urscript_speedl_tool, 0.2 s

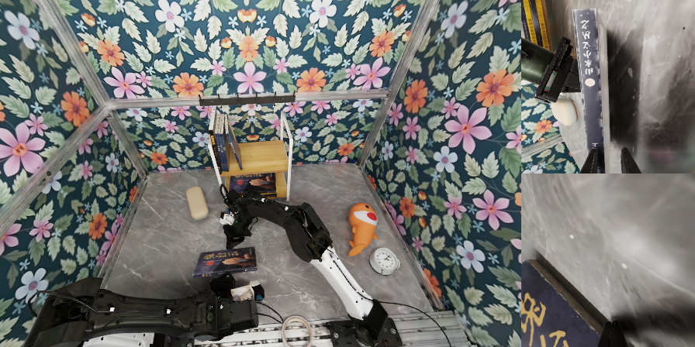R -138 808 395, -46 80 -38, 70 59 40, 0. L -116 728 250, 1 58 81, 4 81 -58, 18. Camera 821, -1 71 70, 100 2 0

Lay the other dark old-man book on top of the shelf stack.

speedl(in_tool([0.013, 0.009, 0.001, -0.03, 0.06, 0.01]), a=5) # right
rq_move(255) # right
speedl(in_tool([0.019, -0.029, 0.027, 0.41, 0.06, 0.08]), a=5) # left
rq_move(184) # left
